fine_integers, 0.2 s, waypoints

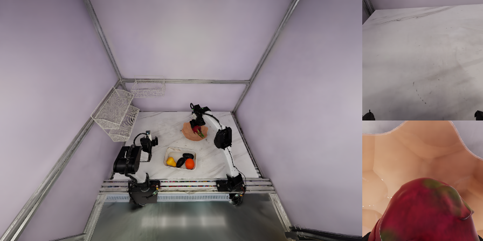R 475 -90 92, 17 10 -98, 33 -94 -3, 82. L 366 327 60, 90 13 -42, 10 -99 -8, 93. Camera -130 68 890, 64 -2 -77, -1 -100 2
47459,-8978,9150,-30191,-5155,-2913,8201,36635,32676,5960,-25483,-642,-16123,9260

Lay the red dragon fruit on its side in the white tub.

45468,-7961,16150,-29889,-6615,-4141,7643,36642,32690,5981,-25473,-654,-16132,9260
